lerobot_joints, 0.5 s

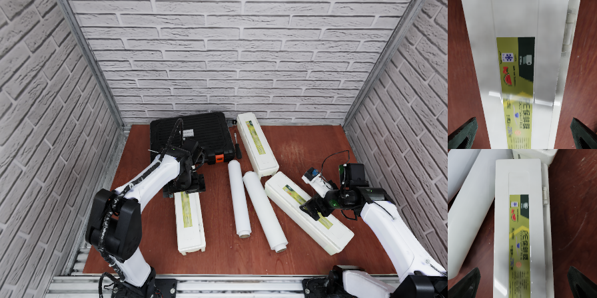R joints -2 65 47 -47 -21 -38, 261 -254 134, 40 35 -85, 65 -76 0, 96. L joints -21 97 76 -64 -3 -33, 302 194 109, 9 2 -100, 19 -98 -1, 95. Camera -111 63 885, 62 -1 -78, 0 -100 1
{"right_j1.pos": -1.8, "right_j2.pos": 64.6, "right_j3.pos": 47.1, "right_j4.pos": -47.3, "right_j5.pos": -21.2, "right_j6.pos": -38.0, "right_grip.pos": 99, "left_j1.pos": -21.3, "left_j2.pos": 96.9, "left_j3.pos": 76.0, "left_j4.pos": -64.3, "left_j5.pos": -3.2, "left_j6.pos": -32.9, "left_grip.pos": 98}

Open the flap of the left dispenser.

{"right_j1.pos": -1.8, "right_j2.pos": 64.6, "right_j3.pos": 47.1, "right_j4.pos": -47.3, "right_j5.pos": -21.2, "right_j6.pos": -38.0, "right_grip.pos": 100, "left_j1.pos": -21.4, "left_j2.pos": 97.1, "left_j3.pos": 73.2, "left_j4.pos": -62.2, "left_j5.pos": -4.4, "left_j6.pos": -33.0, "left_grip.pos": 97}
